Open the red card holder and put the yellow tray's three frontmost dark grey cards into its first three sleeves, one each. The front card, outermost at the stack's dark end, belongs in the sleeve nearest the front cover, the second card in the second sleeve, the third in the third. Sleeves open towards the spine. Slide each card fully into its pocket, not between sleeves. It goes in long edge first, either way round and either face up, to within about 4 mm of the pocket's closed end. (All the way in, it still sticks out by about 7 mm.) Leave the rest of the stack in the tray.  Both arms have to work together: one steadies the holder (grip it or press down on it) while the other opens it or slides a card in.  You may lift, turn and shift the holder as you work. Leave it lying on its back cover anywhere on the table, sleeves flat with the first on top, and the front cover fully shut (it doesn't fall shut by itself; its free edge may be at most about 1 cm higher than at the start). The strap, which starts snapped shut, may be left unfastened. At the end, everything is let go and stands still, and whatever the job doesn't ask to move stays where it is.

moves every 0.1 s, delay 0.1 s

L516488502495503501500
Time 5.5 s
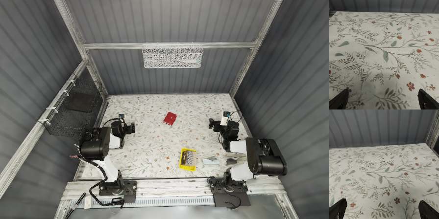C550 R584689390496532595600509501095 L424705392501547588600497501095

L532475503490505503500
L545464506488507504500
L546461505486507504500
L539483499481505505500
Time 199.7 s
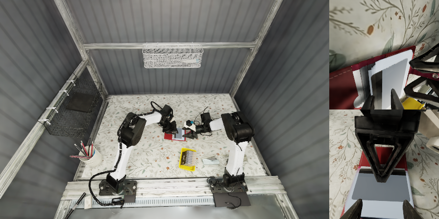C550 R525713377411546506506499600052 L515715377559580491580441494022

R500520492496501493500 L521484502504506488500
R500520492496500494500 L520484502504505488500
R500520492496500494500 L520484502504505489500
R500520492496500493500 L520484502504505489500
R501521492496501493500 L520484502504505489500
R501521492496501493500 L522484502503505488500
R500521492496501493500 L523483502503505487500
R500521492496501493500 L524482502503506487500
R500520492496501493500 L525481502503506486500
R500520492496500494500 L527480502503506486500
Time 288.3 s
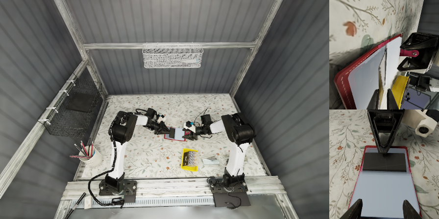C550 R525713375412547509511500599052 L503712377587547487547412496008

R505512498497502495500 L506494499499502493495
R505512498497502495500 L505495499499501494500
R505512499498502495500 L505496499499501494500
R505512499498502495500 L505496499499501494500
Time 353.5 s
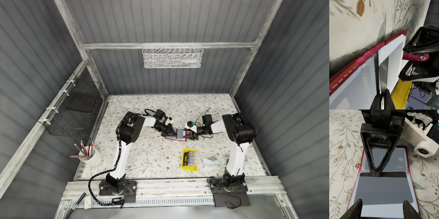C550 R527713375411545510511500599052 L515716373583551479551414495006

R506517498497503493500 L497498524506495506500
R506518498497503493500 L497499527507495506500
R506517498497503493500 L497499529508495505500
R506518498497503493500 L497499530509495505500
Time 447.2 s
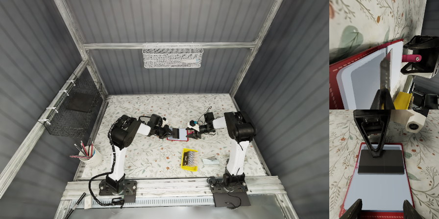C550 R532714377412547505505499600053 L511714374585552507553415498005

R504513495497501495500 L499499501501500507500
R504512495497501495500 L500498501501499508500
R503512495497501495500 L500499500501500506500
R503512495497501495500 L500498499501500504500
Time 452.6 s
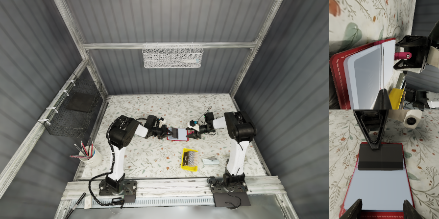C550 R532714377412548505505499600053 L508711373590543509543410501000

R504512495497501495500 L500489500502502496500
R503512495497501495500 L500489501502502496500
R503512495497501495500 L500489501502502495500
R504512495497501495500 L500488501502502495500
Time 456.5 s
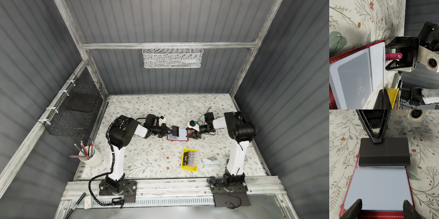C550 R532714377412548505505499600053 L509707375593536509537407497000

R504512495497501495500 L503515495496501501500
R504512495497501495500 L503515495496501501500
R504512495497501495500 L504515495496501501500
R503512495497501495500 L504514495496501501500
R504512495497501495500 L504514495497501501500
R504512495497501495500 L504514495497501501500
R504512495497501495500 L504514495497501501500
R503512495497501495500 L503514495497501501500
R503512495497501495500 L503514495497501501500
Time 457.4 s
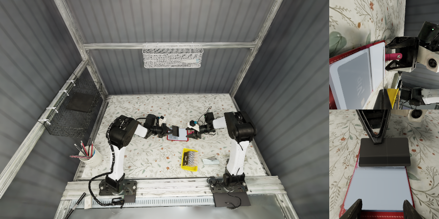C550 R532714377412548505505499600053 L509708375593536509537407497000

R504512495497501495500 L503514495496501501500
R504512495497501495500 L503515495496501501500
R504512495497501495500 L503515495496501501500
R504512495497501495500 L503515495496501501500
R504512495497501495500 L503514495497501501500
R504512495497501495500 L503514495497501501500
R503512495497501495500 L503512495497501501500
R504512495497501495500 L503508496
R504512495497501495500 L503508496
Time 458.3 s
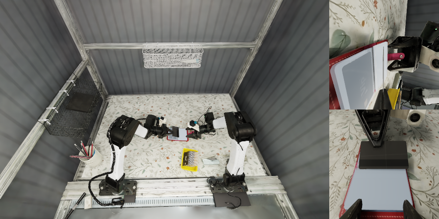C550 R532714377412548505505499600053 L510709374593537509537407498000

R504512495497501495500 L503508496
R503512495497501495500 L503508496
R503512495497501495500 L502508496
R504512495497501495500 L502508497
R504512495497501495500 L502508497
R504512495497501495500 L502507498
R504512495497501495500 L502506498
R504512495497501495500 L502506498
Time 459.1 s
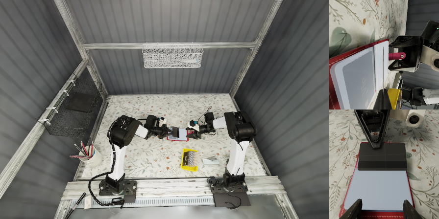C550 R532714377412548505505499600053 L510710374593537508537407499000

R504512495497501495500 L501506498
R503512495497501495500 L501506498
R503512495497501495500 L501506498
R504512495497501495500 L501506498
R504512495497501495500 L501506498
R504512495497501495500 L501505498
R504512495497501495500 L501503499
R504512495497501495500
R504512495497501495500
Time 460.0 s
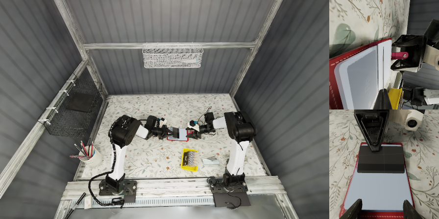C550 R532714377412548505505499600053 L510711373593537508537407500000

R503512495497501495500
R503512495497501495500 L501499500
R504512495497501495500 L501500499
R504512495497501495500 L502500499
R504512495497501495500 L501500499
R504512495497501495500 L501501499
R504512495497501495500
R504512495497501495500 L500502500
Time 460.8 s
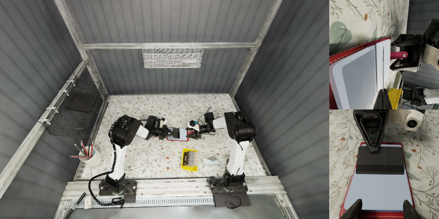C550 R532714377412548505505499600053 L511711373593537507537407499000

R503512495497501495500 L499503500
R503512495497501495500 L499503500
R503512495497501495500 L499502500
R504512495497501495500
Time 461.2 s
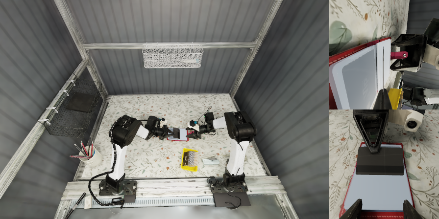C550 R532714377412548505505499600053 L511711373593537507537407499000

R504512495497501495500
R504512495497501495500
R504512495497501495500
R504512495497501495500
R504512495497501495500
R504512495497501495500
R503512495497501495500 L499502500
R503512495497501495500 L498502500
R504512495497501495500 L498502500
R504512495497501495500 L498502500
R504512495497501495500 L498502501
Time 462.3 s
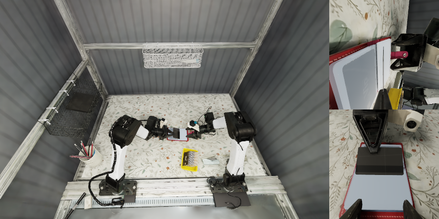C550 R532714377412548505505499600053 L511711373593537507537407499000

R504512495497501495500 L498502501
R504512495497501495500 L498502501
R504512495497501495500 L498503500
R503512495497501495500 L498502501
R503512495497501495500 L498502500
R504512495497501495500 L498502500
R504512495497501495500 L499502500
R504512495497501495500 L499502500
R503512495497501495500 L499502500
R504512495497501495500 L499502500
R504512495497501495500 L499502500
R504512495497501495500 L499502500
R504512495497501495500 L499502500
R503512495497501495500 L499502500
R504512495497501495500 L499502500
R504512495497501495500 L499502500
R504512495497501495500 L500502499
R503512495497501495500 L500502499
R503512495497501495500
R504512495497501495500 L499502500
R504512495497501495500 L499502500
R504512495497501495500
R504512495497501495500
R504512495497501495500
R503512495497501495500 L500502499
R503512495497501495500
R504512495497501495500 L499502500
R504512495497501495500 L499501500
R504512495497501495500 L498502500
R504512495497501495500 L498501500
R504512495497501495500 L498501500
R504512495497501495500 L498502500
R503512495497501495500 L498501500
R503512495497501495500 L498501500
R504512495497501495500 L498501500
R504512495497501495500 L498501500
R504512495497501495500 L498501500
R503512495497501495500 L498501500
R504512495497501495500 L498501500
R504512495497501495500 L498501500
R504512495497501495500
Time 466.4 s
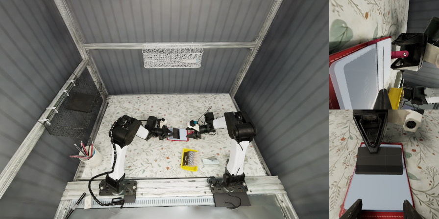C550 R532714377412548505505499600053 L510712373593537507537407498000

R504512495497501495500
R504512495497501495500
R504512495497501495500
R503512495497501495500 L501499501
R503512495497501495500 L502499501
R503512495497501495500 L503499501
R504512495497501495500 L503499501
R504512495497501495500 L504499501
R504512495497501495500 L504499502
R503512495497501495500 L504499502
R504512495497501495500 L504499502
R504512495497501495500 L504499502
R504512495497501495500 L504499502
R503512495497501495500 L504499502
R503512495497501495500 L504499502
R504512495497501495500 L502499503
R504512495497501495500 L502499503
R504512495497501495500 L502499503
R504512495497501495500 L503499503
R503512495497501495500 L503499503
R503512495497501495500 L503499503
R504512495497501495500 L502499503
R504512495497501495500 L502499503
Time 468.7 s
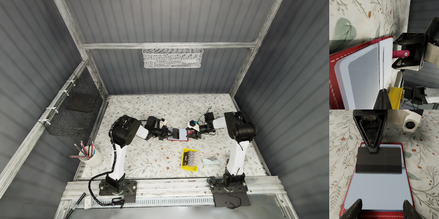C550 R532714377412548505505499600053 L510712373593537507537407500000

R504512495497501495500 L502499503
R503512495497501495500 L502499503
R504512495497501495500 L502499503
R504512495497501495500 L502499503
R504512495497501495500 L502499503
R503512495497501495500 L502499502
R503512495497501495500 L502499501
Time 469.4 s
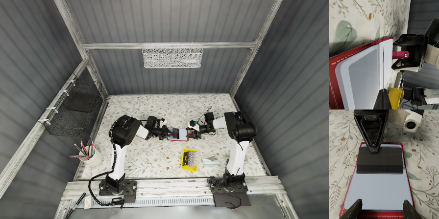C550 R532714377412548505505499600053 L510712373592537507537407500000

R504512495497501495500
R504512495497501495500
R504512495497501495500
R504512495497501495500
R503512495497501495500 L501500500
R503512495497501495500
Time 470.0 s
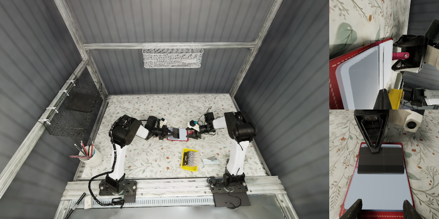C550 R532714377412548505505499600053 L510712373592537508538407500000

R504512495497501495500 L501500499501501500500
R504512495497501495500 L501500499
R504512495497501495500 L502500499
R503512495497501495500 L502500499
R503512495497501495500 L503500498
R504512495497501495500 L503500498
R504512495497501495500 L503501498
R504512495497501495500 L503501498
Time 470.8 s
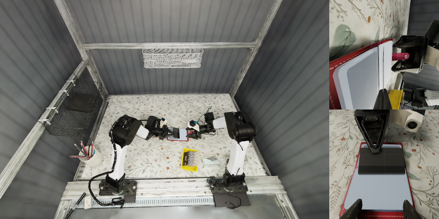C550 R532714377412548505505499600053 L511712374592537508538407499000

R504512495497501495500 L503501498
R504512495497501495500 L503500498
R503512495497501495500 L503501498
R503512495497501495500 L503501498
R503512495497501495500 L503501498
R504512495497501495500 L503501498
R504512495497501495500 L503501498
R504512495497501495500 L503500498
R504512495497501495500 L503500497
R503512495497501495500 L503500497
R503512495497501495500 L502500497
R504512495497501495500 L502500496501502500500
R504512495497501495500 L502500496
R504512495497501495500 L502500495
R503512495497501495500 L502500495
R504512495497501495500 L502500494
R504512495497501495500 L502500494
R504512495497501495500 L502500495
R503512495497501495500 L502500495
R503512495497501495500 L502500495
R504512495497501495500 L502500495
R504512495497501495500 L502500494
R504512495497501495500 L502500495
R504512495497501495500 L502500495
R504512495497501495500 L501500495
R503512495497501495500 L501500495
R503512495497501495500 L501500494
R503512495497501495500 L501500494
R504512495497501495500 L501500494
R504512495497501495500 L501500494
R504512495497501495500 L501500493
R503512495497501495500 L500500493500503500500
R504512495497501495500 L500500493
R504512495497501495500 L500500492
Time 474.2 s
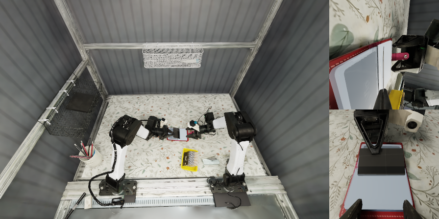C550 R532714377412548505505499600053 L511712374592537508537407498000

R504512495497501495500 L500500492
R503512495497501495500 L500500492
R503512495497501495500 L500500492
R504512495497501495500 L500500492
R504512495497501495500 L500500493
R504512495497501495500 L500500493
R504512495497501495500 L500500493
R503512495497501495500 L500500493
R503512495497501495500 L500500493
R504512495498501495500 L500499493
R504512495497501495500 L500499493
R504512495497501495500 L500498493
R503512495497501495500 L500498494
R503512495498501495500 L500498494
R504512495497501495500 L500497494
R504512495497501495500 L500497494498503500500
R504512495497501495500 L500497494498503500500
R503512495497501495500 L500497494
R503512495497501495500 L500497494
R504512495497501495500 L500497494
R504512495497501495500 L500497494
R504512495497501495500 L500498495
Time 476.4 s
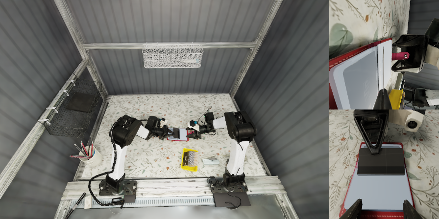C550 R532714377412548505505499600053 L511712373592538507538408498000

R503512495497501495500 L501498496
R503512495498501495500 L500497498
R504512495497501495500 L500497498
R504512495497501495500 L501498499500501499509
R504512495497501495500 L501498500
R503512495498501495500 L501498500
R503512495498501495500 L501498501
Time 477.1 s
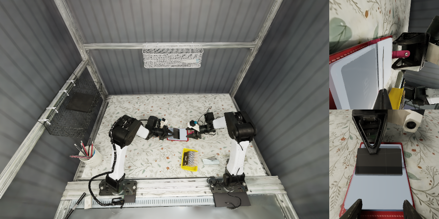C550 R532714377412548505505499600053 L511712372592538506539408498000

R504512495497501495500 L501499501
R504512494497501495500
R504512495497501495500 L501500501500500500500
R503512495497501495500 L501501501
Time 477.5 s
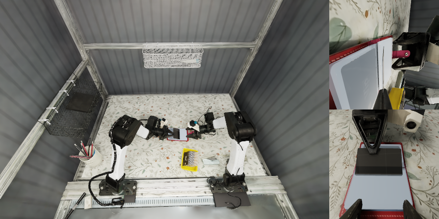C550 R532714377412548505505499600053 L511712372592539506539408498001

R503512495497501495500 L501502501500500501500
R504512495497501495500 L501503501
R504512495497501495500 L501503501
R504512495498501495500 L501504502499500502500
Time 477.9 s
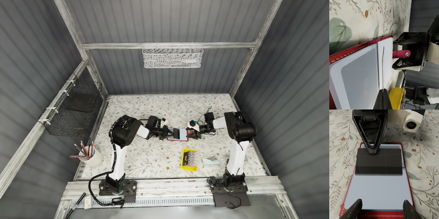C550 R532714377412548505505499600053 L511712372592539506539408497001

R503512495498501495500 L501504502
R503512495497501495500 L501504501
R504512495497501495500 L500503501
R504512494497501495500 L500503501
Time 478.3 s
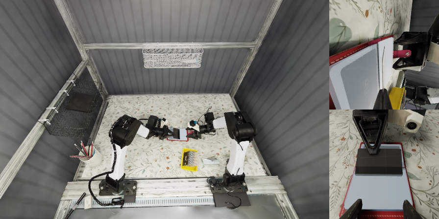C550 R532714377412548505505499600053 L511712372592540505540408497001

R504512495497501495500 L500503501
R503512495497501495500 L500503501
R503512495498501495500 L500503501
R504512495498501495500 L500503501
R504512495497501495500 L500504502500499501514
R504512494497501495500 L500504502500499502506
R503512495497501495500 L500503505
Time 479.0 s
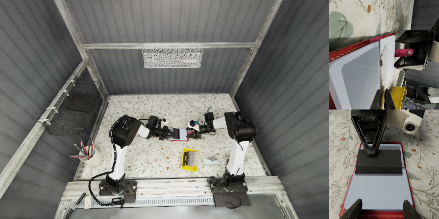C550 R532714377412548505505499600053 L512714370591542501542409499009

R503512495497501495500 L497500512503496500500
R504512495497501495500 L496499515504496500500
R504512495497501495500 L496499515504496500500
R504512495497501495500 L496500515504495500500
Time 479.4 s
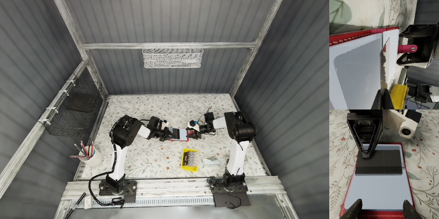C550 R532714377412548505505499600053 L512714369591542501542409499004

R503512495498501495500 L495500515504495500500
R503512495498501495500 L495500515503495500500
R504512495497501495500 L495500515503495500500
R504512494497501495500 L495500515503495500500
R504512495497501495500 L495500515503495500500
R503512495497501495500 L495500515503495500500
R503512495497501495500 L496500514503496500500
R504512495498501495500 L498500513503496500500
R504512495497501495500 L498500513503496500500
R504512495497501495500 L498500513503496500500
R503512495497501495500 L498500513503496500500
R503512495498501495500 L498500513503496500500
R504512495498501495500 L498500512503496500500
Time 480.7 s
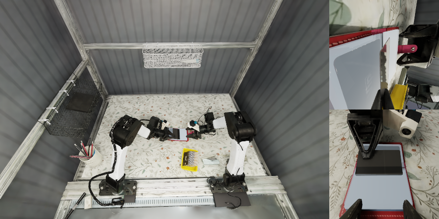C550 R532714377412548505505499600053 L512714370591542501542409498004

R504512495497501495500 L498499509502497500500
R504512494497501495500 L498500506
R504512495497501495500 L499500505
R503512495497501495500 L499500505
R503512495497501495500 L499500505
R503512495498501495500 L499500505
R504512495498501495500 L499500505
R504512495497501495500 L499500505
R504512494497501495500 L499499505
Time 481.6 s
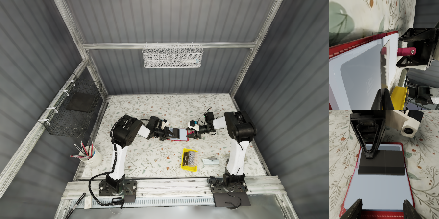C550 R532714377412548505505499600053 L512714371591542503542409498004

R503512495497501495500 L499499504
R503512495497501495500 L499499504
R503512495497501495500 L499499504
R503512495497501495500 L499499504
R503512495497501495500 L500499504
R503512495497501495500 L501499504501499501500
R503512495497501495500 L503499503
R503512495497501495500 L504499503
R503512495497501495500 L505499502501499502500
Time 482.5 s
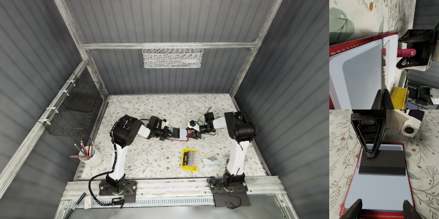C550 R532714377412548505505499600053 L512714372591542504542409498004

R503512495497501495500 L506499501
R503512495497501496500 L507499500
R503511495497501496500 L508499500
R503511495496501496500 L507499500
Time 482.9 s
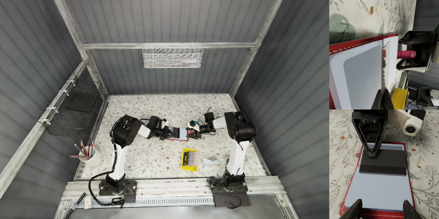C550 R532714377412548505505497600053 L512714372590542505543410498004

R503511494496501496500 L506499500
R502511494496501496500 L506499499
R502511494496502496500 L505499499
R502511494495502496500 L505499498
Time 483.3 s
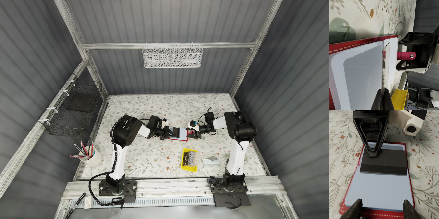C550 R532714377412548506504497600053 L512714373590543505543410498004

R502511494495502496500 L505499498
R502511494495502496500 L506499498
R502511494495502496500 L506499498
R502511494495502496500 L505499498
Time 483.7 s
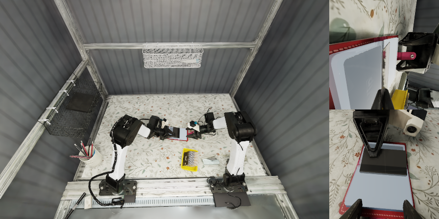C550 R532714377412548506504496600053 L512714373590543505543410498004

R502510494494502496500 L505499498501501505505
R502510494494502496500 L504498497501501509505
R502510494494502496500 L503498496502501511500
R502510494494502496500 L501498489500502513500
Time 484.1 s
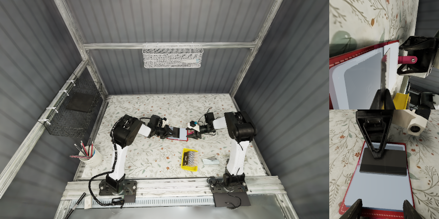C550 R532714377412548506504496600053 L513714376588547509548412497006

R502510494494502496500 L500498484499503514500
R502511494494502496500 L500499484499503515500
R502511494494502496500 L499499484499504515500
R502510494494502496500 L499499483498504515500
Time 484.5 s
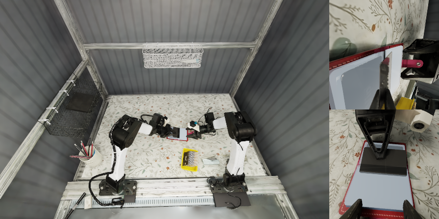C550 R532714377412548506504496600053 L513714376581558510558419496007

R502510494494502496500 L500499483498504515505
R502510494494502496500 L500499483498504515505
R502510494494502496500 L500499483499504515505
R502510494494502496500 L498500482498503515500
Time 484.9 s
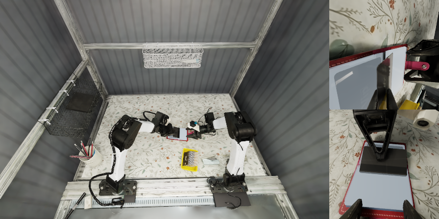C550 R532714377412548506504496600053 L514714376574567511568427494012

R502510494494502496500 L497500481497503512500
R502511494494502496500 L496500481496503508500
R502511494494502496500 L496500481496504505500
R502511494494502496500 L496500481496504504500
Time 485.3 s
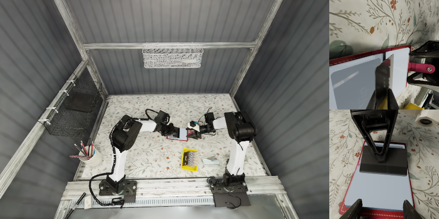C550 R532714377412548506504496600053 L514714376569572512573431493013

R502510494494502496500 L496500481496504504500
R502510494494502496500 L497500480496504504500
R502510494494502496500 L497500481496503504500
R502511494494502496500 L496500481495503503500
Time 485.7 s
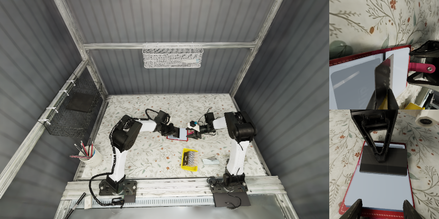C550 R532714377412548506504496600053 L514714376569572512573432493013

R502511494494502496500 L496500481495503503500
R502511494494502496500 L497500481495503503500
R502511494494502496500 L497500480495504503500
R502511494494502496500 L497500480495504503500
R502510494494502496500 L497500480495503503500
R502510494494502496500 L497500480495504503500
R502511494494502496500 L497500480495504503500
R502511494494502496500 L497500480495503503500
R502510494494502496500 L497500480495504503500
R502511494494502496500 L497500480495503503500
R502511494494502496500 L497500480495503503500
R502510494494502496500 L497500480495504503500
R502510494494502496500 L497500481495503503500
R502511494494502496500 L497500480495503503500
R502510494494502496500 L497500480495503503500
R502511494494502496500 L497500480495503503500
R502510494494502496500 L496500481495503503500
R502510494494502496500 L496499482495503505500
R502510494494502496500 L496499483496503507500
R502511494494502496500 L495498484496503509505
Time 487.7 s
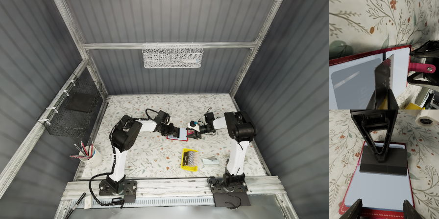C550 R532714377412548506504496600053 L514714377567573512574433493014

R502511494494502496500 L495498485496504510505
R502510494494502496500 L494499485496504510500
R502510494494502496500 L494500485496504509500
R502511494494502496500 L495500484496504508500
